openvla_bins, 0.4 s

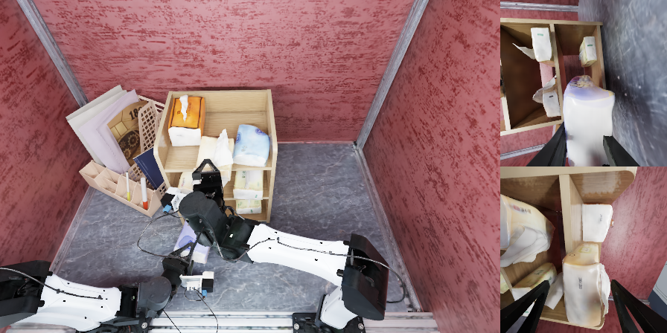R -107 24 712, -12 -68 72, -3 -72 -69, 92. L -177 251 807, 38 -57 73, -9 76 64, 36. Camera 905, 0 -64 -77

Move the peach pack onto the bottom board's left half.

127 123 133 128 128 128 254 128 128 128 128 128 128 84
